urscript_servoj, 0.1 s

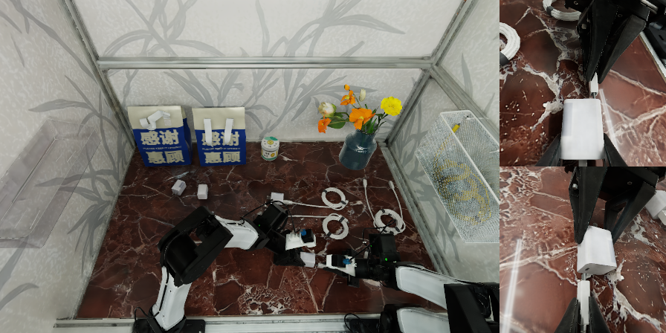R joints 2 70 11 -4 -51 -73, 180 -166 21, 25 79 -57, 97 -15 22, 11. L joints -46 114 57 3 43 31, 207 -86 22, -21 -78 -59, -98 13 18, 35. Camera -111 84 875, 63 -1 -77, 0 -100 1
servoj([0.0409, 1.2250, 0.1868, -0.0738, -0.8882, -1.2762]) # right
rq_move(225) # right
servoj([-0.8093, 1.9927, 0.9987, 0.0509, 0.7516, 0.5335]) # left
rq_move(161) # left

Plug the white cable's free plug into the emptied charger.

servoj([0.0540, 1.2193, 0.1843, -0.0449, -0.8817, -1.2476]) # right
rq_move(255) # right
rq_move(255) # left
